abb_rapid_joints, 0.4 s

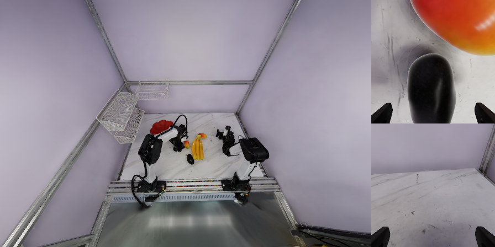R joints 4 103 26 66 11 3, 426 -295 93, 98 -11 -19, -11 -99 0, 94. L joints -32 109 79 -63 -1 21, 288 132 44, -4 5 -100, -79 -61 0, 89. Camera -135 64 872, 64 -1 -77, -2 -100 0
T_ROB_R: MoveAbsJ [4.1,103.2,26.1,65.9,10.9,3.2], vmax, fine, tool0;
T_ROB_R: g_MoveTo 94.0;
T_ROB_L: MoveAbsJ [-31.8,109.2,79.0,-63.0,-1.4,20.7], vmax, fine, tool0;
T_ROB_L: g_MoveTo 89.0;

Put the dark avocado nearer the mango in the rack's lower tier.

T_ROB_L: MoveAbsJ [-31.4,110.5,76.1,-59.6,-1.0,20.1], vmax, fine, tool0;
T_ROB_L: g_MoveTo 87.6;
